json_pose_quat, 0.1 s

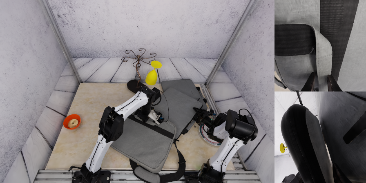R 402 -345 74, 81 57 -14, -20 5 -98, 41. L 314 6 106, -7 -2 -100, -86 51 5, 18. Camera -128 63 876, 66 0 -75, 0 -100 1
{"right": {"position": [0.402, -0.345, 0.074], "rotation": [0.604, -0.639, 0.401, -0.257], "gripper": 0.041}, "left": {"position": [0.314, 0.006, 0.106], "rotation": [0.036, 0.493, -0.869, -0.007], "gripper": 0.018}}

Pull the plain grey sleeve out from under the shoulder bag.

{"right": {"position": [0.421, -0.387, 0.108], "rotation": [0.592, -0.608, 0.402, -0.344], "gripper": 0.000}, "left": {"position": [0.317, 0.024, 0.106], "rotation": [0.021, 0.532, -0.847, 0.009], "gripper": 0.005}}
